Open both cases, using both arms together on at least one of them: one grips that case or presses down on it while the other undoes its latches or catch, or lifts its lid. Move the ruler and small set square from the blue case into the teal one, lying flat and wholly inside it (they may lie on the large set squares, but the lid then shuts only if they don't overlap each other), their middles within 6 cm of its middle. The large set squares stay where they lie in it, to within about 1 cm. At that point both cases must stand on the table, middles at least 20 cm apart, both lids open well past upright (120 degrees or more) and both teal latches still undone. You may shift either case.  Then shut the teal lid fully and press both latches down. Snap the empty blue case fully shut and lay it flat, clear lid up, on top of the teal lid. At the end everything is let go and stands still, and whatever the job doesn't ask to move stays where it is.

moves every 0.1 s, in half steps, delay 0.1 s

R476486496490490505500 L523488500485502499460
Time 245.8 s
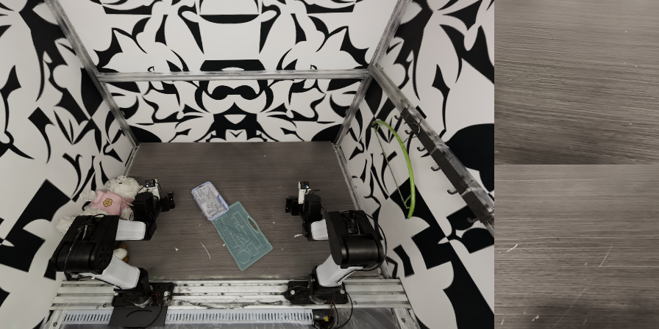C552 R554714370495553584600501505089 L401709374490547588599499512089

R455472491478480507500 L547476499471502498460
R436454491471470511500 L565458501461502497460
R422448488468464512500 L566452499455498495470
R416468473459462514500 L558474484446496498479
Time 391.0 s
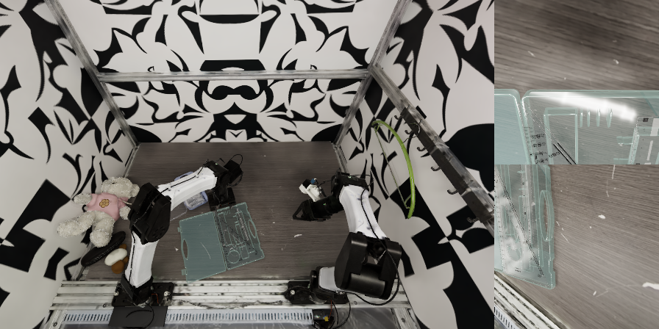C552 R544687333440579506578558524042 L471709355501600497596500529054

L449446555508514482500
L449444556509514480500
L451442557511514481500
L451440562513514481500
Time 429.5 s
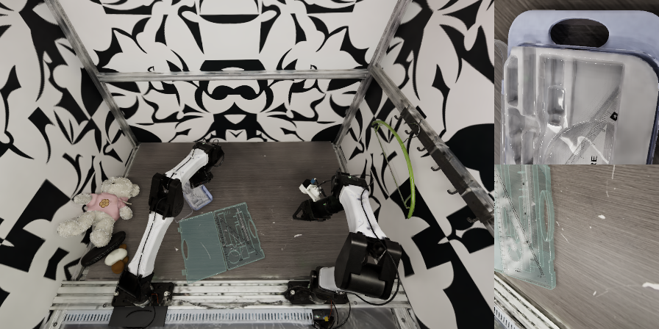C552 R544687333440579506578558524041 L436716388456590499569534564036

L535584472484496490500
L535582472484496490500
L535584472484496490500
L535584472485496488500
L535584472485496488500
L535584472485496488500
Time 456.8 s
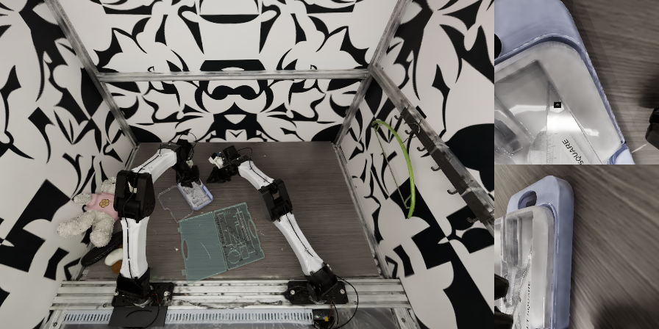C552 R448718395418558493549575544005 L437715388522597503595478522033

R487518495
R492522499
R494520500
R494520500
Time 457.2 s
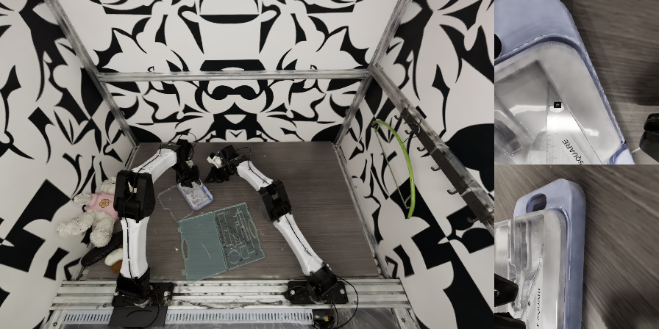C552 R447718394419558493549575544005 L437715388522597503595478522033

R494520500
R494520500
R493518502
R493518502
R493518502
R493518502
R493518502
R493518502
R493518502
R493518502
R493516502
R493516502
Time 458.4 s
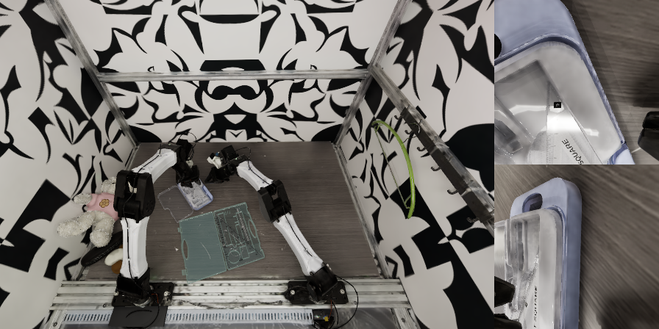C552 R447718394419558493550575543005 L437715388522597503595478522033

R496512501
R497506503
R499502504
R499502504
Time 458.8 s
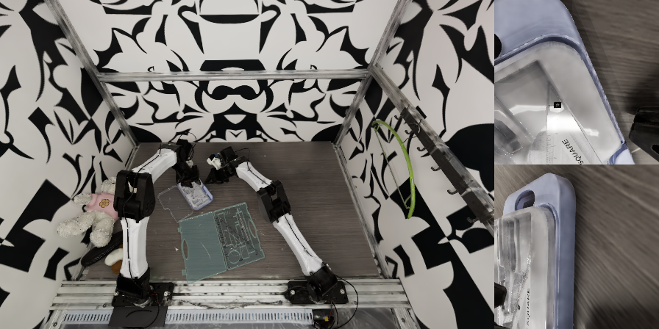C552 R447720394419559493551575543005 L437715388522597503595478522033

R499502504
hold
hold
hold
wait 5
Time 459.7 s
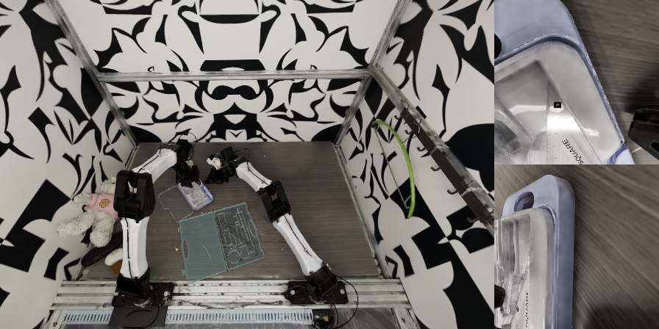C552 R447720394419559493551575543005 L437715388522597503595478522033

hold
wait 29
L501500498500500500508
L500500500500500500508
L501500498500500500505
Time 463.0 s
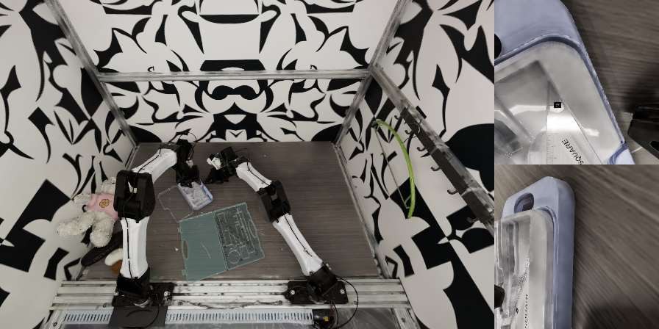C552 R447720395419559494551574544005 L437715388522597503595478522038

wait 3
L501504498
L501506498
L501512498
L501516498
L501520498
L499526496
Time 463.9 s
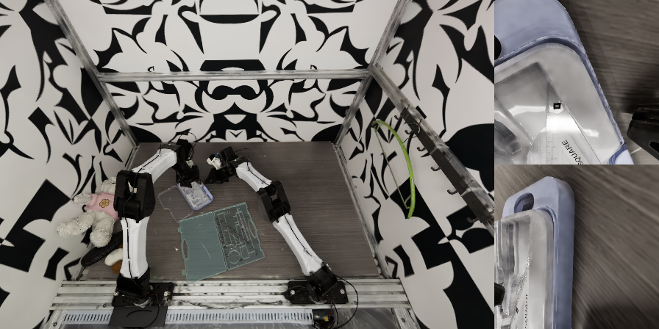C552 R447720395419559494551574544005 L437715388522597504595477522040

L499528496
L499528496
L501526498
L499526497
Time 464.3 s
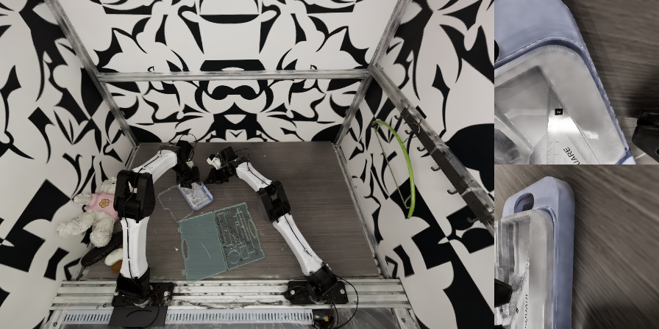C552 R447720395419559494551574544005 L437717388522597504595477521040

L499524496
L499522496
L499522496
L499520496
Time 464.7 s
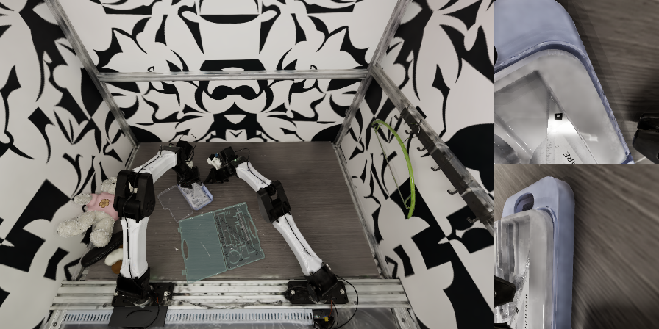C552 R447720395419559494551574544005 L437717389522597504595477521040

L500520494
L500520494
L499520496
L500520494
L500520494
L500520494
L500520494
L500520494
L500518494
L499512496
L499506497
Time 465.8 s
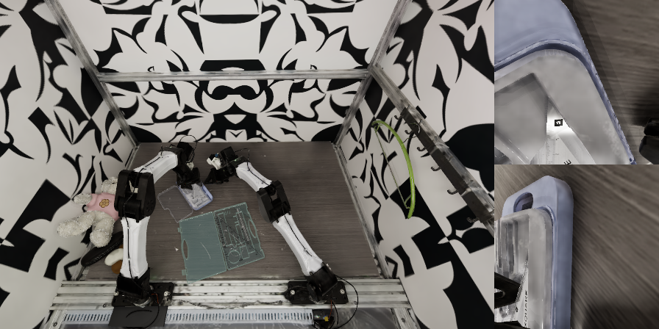C552 R447720395419559494551574544005 L437719388522597504595477521040

L499506497
L499506497
L501506498
L501506498
L499506497
L499506497
L499506497
L499506497
L501506498
L499506497
L501508498500500500491
L500508500500500500491
L503508503500500500488
L507508504501500498492
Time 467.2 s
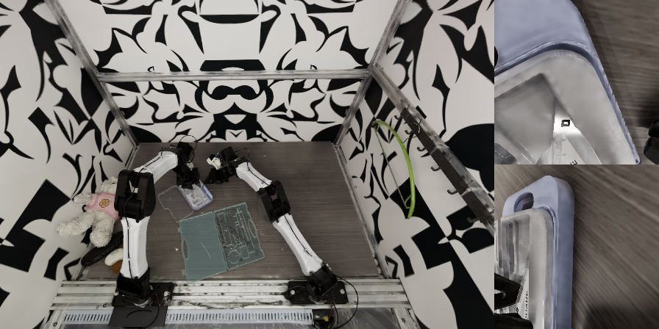C552 R447720395419559494551574544005 L437719388521598504595479522031

L511506506499500497492
L516506510
L519506511
L523506512
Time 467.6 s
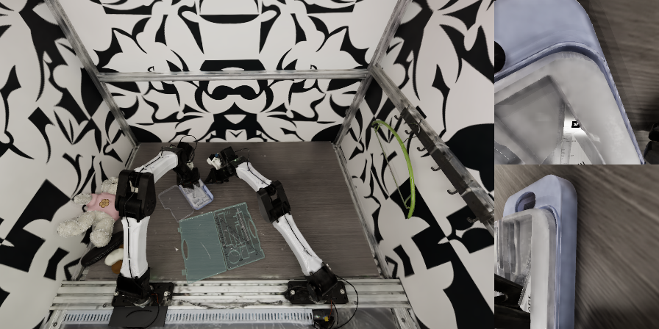C552 R447720395419559494551574544005 L437719389521598504595479522023

L523506508
L523506508
L521474520507498492500
L520440534515496486500
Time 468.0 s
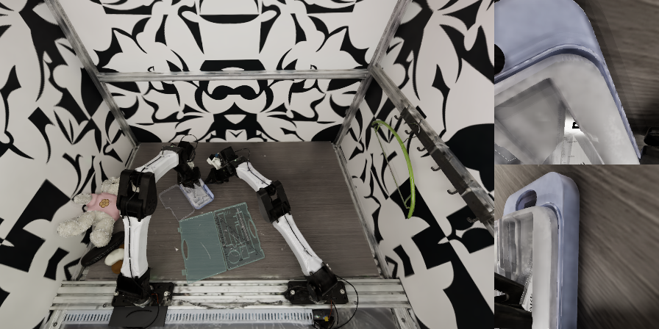C552 R447720395419559494551574544005 L437719390521598503595479523023

L518444527515494482500
L517448523514492477500
R498498495 L518448521516490472495
R496498494 L519444519519488470495
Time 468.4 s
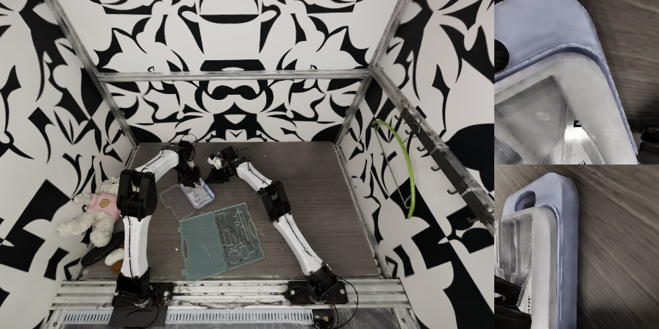C552 R447721395419559495551574543005 L438719390523597504594476525022

R496498494 L520438522522486467494
R496498494 L522434522522484465500
R496500494 L521432524522482465500
R496498494 L523428525525482464500
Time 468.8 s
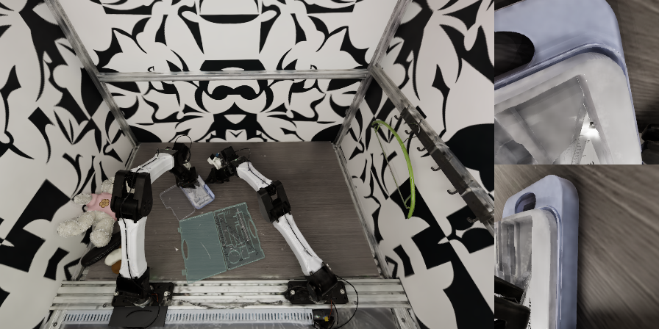C552 R447721395419559495551574543005 L437719389533594509588466533016

R496498494 L524426527526480462500
R496498494 L526424530528480461500
R496498494 L525424532530482462495
R496500494 L527422533529482464495
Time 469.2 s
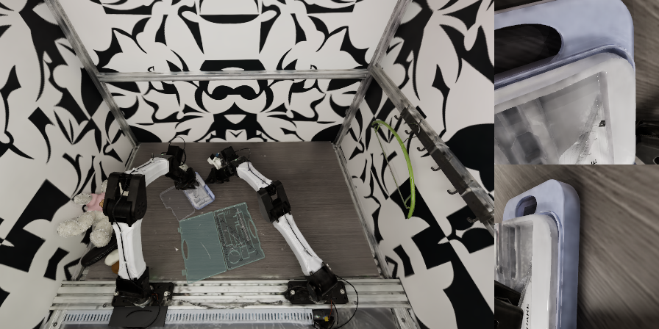C552 R447721395419559495551574543005 L437718389541590517580456541014

R496498494 L528422535531482466500
R496498494 L527422537530482468500
R496498494 L536424536531488471500
R496500494 L543424534529494472500
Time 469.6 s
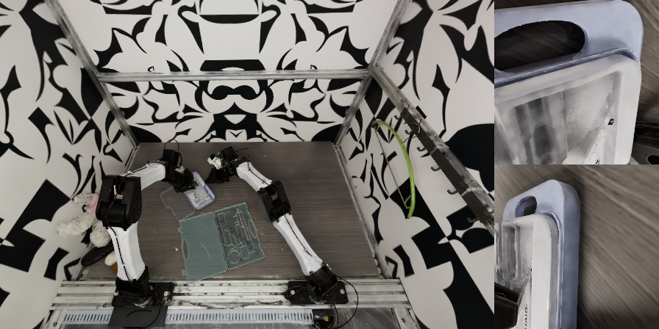C552 R447721395419559495551574543005 L436718389544586525572449547012

R496500494 L541434533525500477500
R494500494 L540444531521504482500
R492498491 L537450528520506484500
R492498491 L536456525518506485500
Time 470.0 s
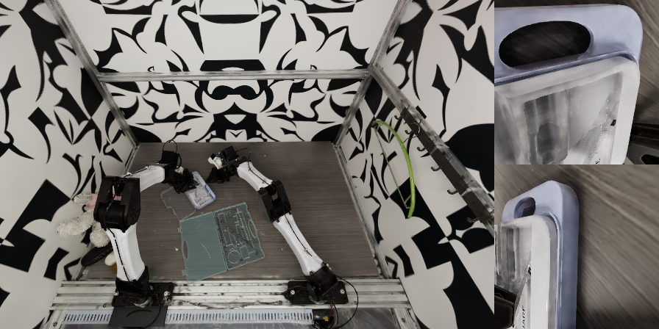C552 R448721396420559495552574543005 L437718390546584528568446550012

R491498490 L536462525517508487500
R491498490 L535466522517508489500
R491498490 L535472522515508488500
R491498490 L535472522515508488500
R491498490 L535472522515508488500
R491498490 L535472522515508488500
R491498490 L535470522515508488500
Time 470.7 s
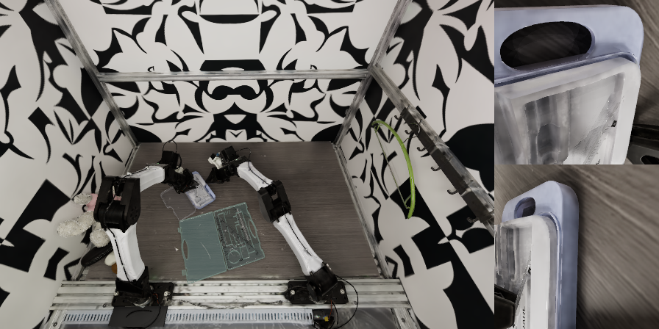C552 R448721396420559495552574543005 L437718390546584529568446550012

R491498489 L533472520514508490500
R488498485499494504500 L528472518512506489500
R487498483499494504500 L525474515510506491500
R485498482499494504500 L525474515510506491500
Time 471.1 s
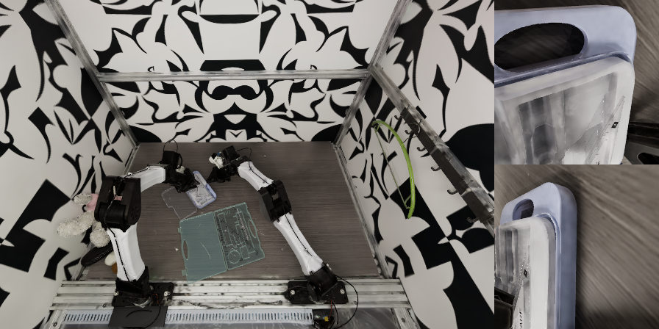C552 R449721397420560496553573543005 L438717391547583530567444548012

R485498482499494504500 L523476512510506491500
R485498482499494504500 L523476512510506491500
R485498482499494504500 L523476512510506491500
R485498482499494504500 L523476512509506492500
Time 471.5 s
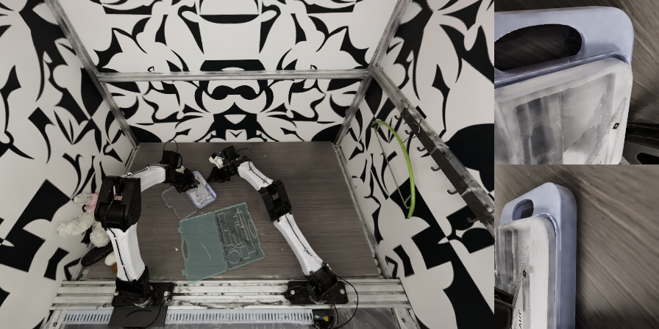C552 R448721397420559496552574543005 L440717392549581532567442546012

R488498485 L515482505504504495500
L494490504
R514496513 L481492506
R517496519 L479494505501494504500
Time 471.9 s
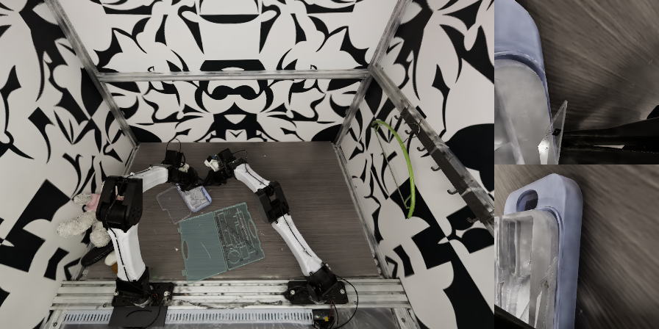C552 R444721392419558491549575544005 L444715392554578531566438542012

R514494515 L478494507501494504500
R514496515 L478494507501494504500
R514496515 L477496505498494506500
R514494515 L478496503498494506500
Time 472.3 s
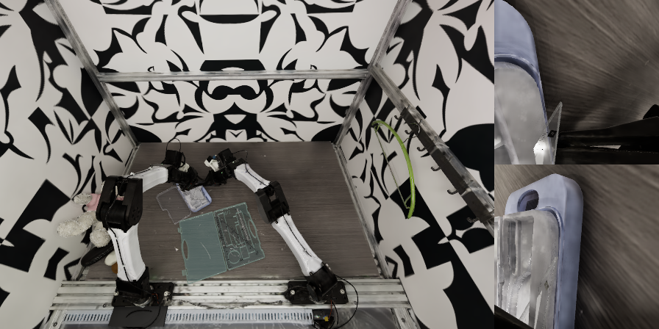C552 R444721392419557491548575545005 L444715392554578532566437541012

R514496515 L478496503498494506500
R514496515 L478496503498494506500
R514494515 L478496503498494506500
R514494515 L478496503498494506500
R514496515 L480496504498494506500
R514494515 L482496502498496506500
R514496515 L484496503499496504500
R514494515 L485496501
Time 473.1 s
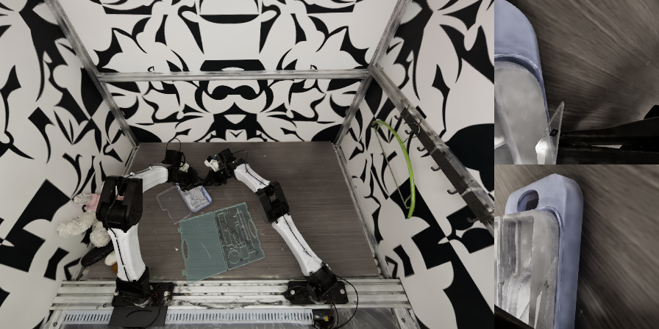C552 R444721392419557491548575545005 L444715392554578531566438542012

R514494515 L485498501
R514494515 L486498504
R535484533501510496500 L485482501497500509540
R556474553501514496500 L486466497495504515540
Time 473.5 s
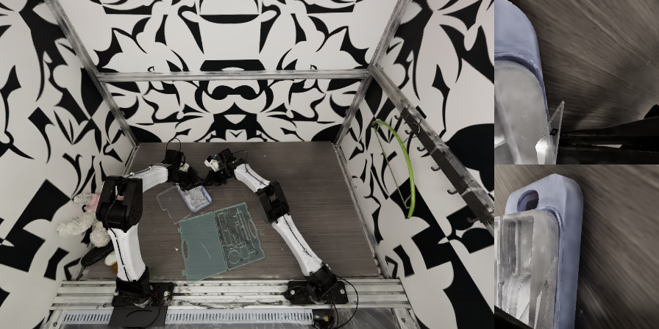C552 R444721392419557491548575544005 L444715392553579531566438542020

R570464566503518497500 L485454495493506521523
R577446565503520497500 L486466485491512526500
R575440551503518497500 L483480475487516531500
R568422536503514497500 L487492470484518533500
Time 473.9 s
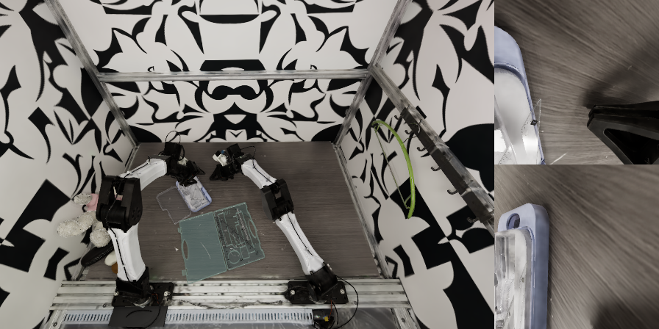C552 R456719401419558498553576538005 L442706394547583529572445541051

R568416511506512496536 L490502467482520534500
R571422484504510493536 L489512464479520535500
R575436467505508491519 L485516463477520536500
R570442469511506493500 L485514465479520537500
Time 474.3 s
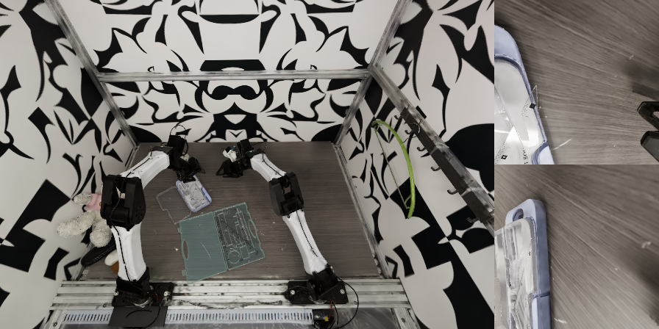C552 R465711399420560499556576533040 L443704393539589522581455538051

R568454468513506494500 L483510464479520535500
R573464466511506491500 L483510464479520535500
R574466464511506491500 L483510464479522537500
R572464463513506492500 L483510464479522537500
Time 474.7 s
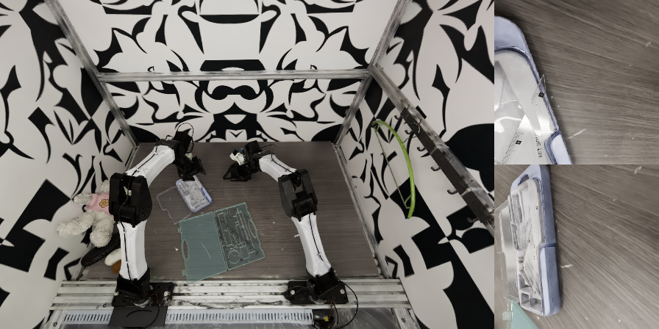C552 R475706390422562499559575531040 L443703392529595514589468532051

R572464462513504492500 L481512464479522537500
R572464462511504491500 L479522463480518533500
R573468460510504489500 L478530467481516530500
R574472456508504488500 L479538469482514528500
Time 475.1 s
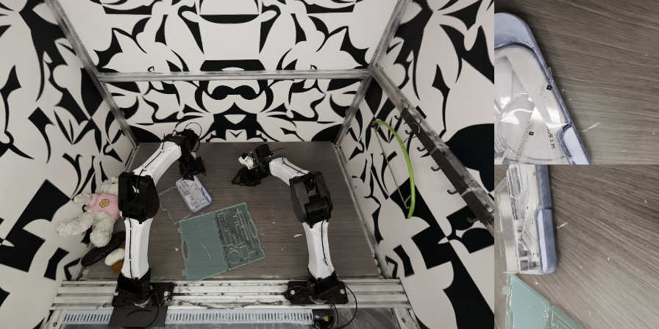C552 R486702381423564501561573531040 L443703390517598507595482526051

R555480468508504490500 L481530476487510521500
R556482466506504489500 L483520481490508516500
R562486460504504489500 L487510483494506511500
R573486447500504487500 L488506485494506511500
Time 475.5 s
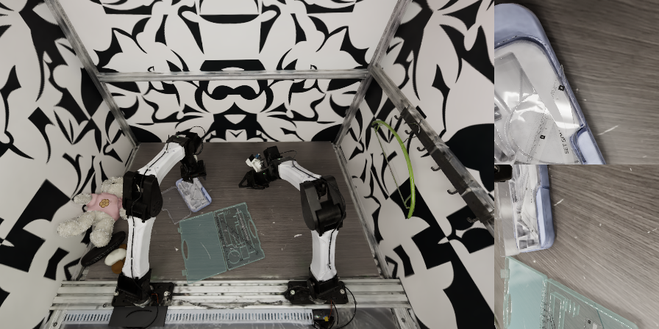C552 R494699374425566503563571531040 L442706389511599503597489523051

R581480443501504485500 L488506485495504509500
R580478441501504485500 L491506484493504508500
R579482436501504485500 L491506484493504508500
R578486434498502487500 L491506484493504508500
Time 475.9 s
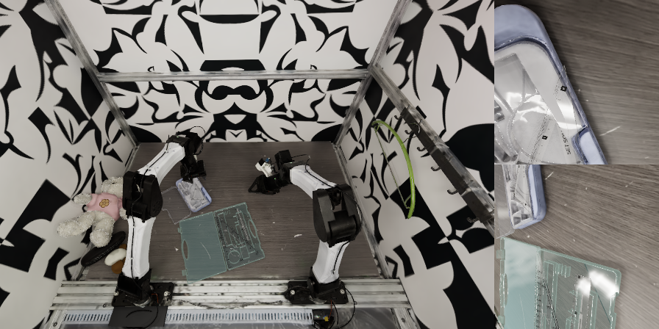C552 R505695366427568506567568530040 L442706389510599503597489523051

R578490432496502486500 L490506486495504509500
R578490432496502486500 L490506486496504507500
R556496447496502488500 L492506487496504507500
R557496446496500488500 L492506487494504506500
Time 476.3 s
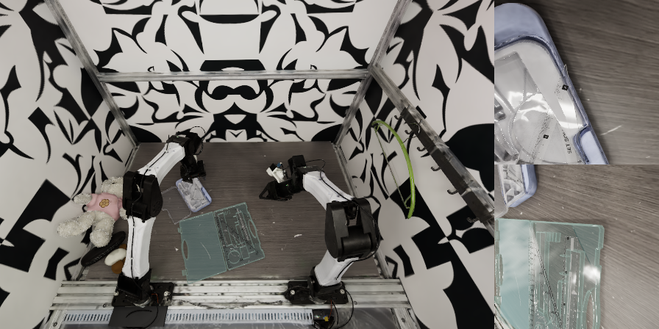C552 R515692357430571507569566528040 L442706389510599503597490523051

R560496442494500485500 L491506484494504506500
R573496430493502485500 L491506484494504506500
R557496444494502487500 L492506487496504507500
R556494441494500487500 L492506487496504507500
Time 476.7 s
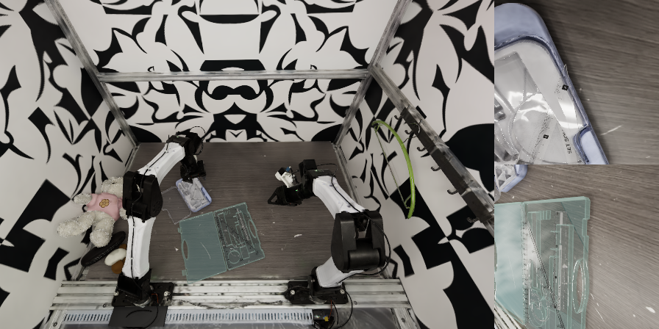C552 R524690351432573509572564527040 L442706389510599503597490523051

R558496435492498487500 L492506487496504507500
R565496427492498487500 L490506486494504506500
R553498438491500489500 L491506484494504506500
R544498441491498490500 L492506487496504507500
